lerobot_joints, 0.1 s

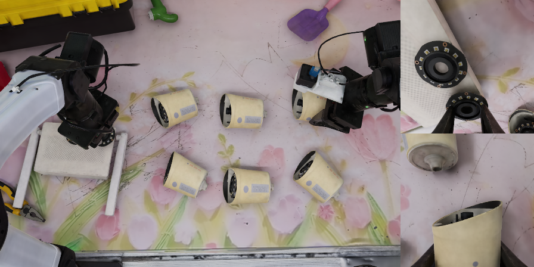R joints 7 106 59 -30 -31 -65, 340 -165 33, 12 53 -84, 97 -23 -1, 63. L joints -10 95 58 -52 -1 -69, 276 260 53, 0 -1 -100, 87 -50 0, 33. Camera -5 2 861, 33 8 -94, 3 -100 -7
{"right_j1.pos": 7.2, "right_j2.pos": 105.6, "right_j3.pos": 59.3, "right_j4.pos": -30.3, "right_j5.pos": -30.6, "right_j6.pos": -64.9, "right_grip.pos": 67, "left_j1.pos": -9.9, "left_j2.pos": 94.5, "left_j3.pos": 58.1, "left_j4.pos": -52.2, "left_j5.pos": -0.7, "left_j6.pos": -69.0, "left_grip.pos": 35}

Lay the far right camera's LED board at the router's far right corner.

{"right_j1.pos": 7.2, "right_j2.pos": 105.4, "right_j3.pos": 59.4, "right_j4.pos": -30.6, "right_j5.pos": -30.3, "right_j6.pos": -64.8, "right_grip.pos": 23, "left_j1.pos": -9.9, "left_j2.pos": 94.6, "left_j3.pos": 58.4, "left_j4.pos": -53.1, "left_j5.pos": -0.5, "left_j6.pos": -69.0, "left_grip.pos": 0}
